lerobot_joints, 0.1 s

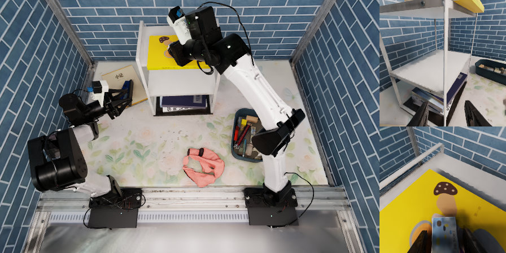R joints 41 119 141 -54 0 -1, 428 54 378, 65 55 -53, 64 -77 0, 41. L joints 20 88 33 56 79 -2, 345 253 227, 50 -86 0, -86 -50 2, 45. Camera -110 9 845, 46 0 -89, -1 -100 0
{"right_j1.pos": 40.8, "right_j2.pos": 119.0, "right_j3.pos": 141.1, "right_j4.pos": -53.9, "right_j5.pos": 0.1, "right_j6.pos": -0.7, "right_grip.pos": 45, "left_j1.pos": 20.1, "left_j2.pos": 87.8, "left_j3.pos": 33.3, "left_j4.pos": 56.0, "left_j5.pos": 79.4, "left_j6.pos": -2.3, "left_grip.pos": 48}

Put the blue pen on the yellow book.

{"right_j1.pos": 40.8, "right_j2.pos": 117.7, "right_j3.pos": 140.7, "right_j4.pos": -53.3, "right_j5.pos": -0.1, "right_j6.pos": -0.7, "right_grip.pos": 46, "left_j1.pos": 20.1, "left_j2.pos": 87.8, "left_j3.pos": 33.3, "left_j4.pos": 56.0, "left_j5.pos": 79.4, "left_j6.pos": -2.3, "left_grip.pos": 49}
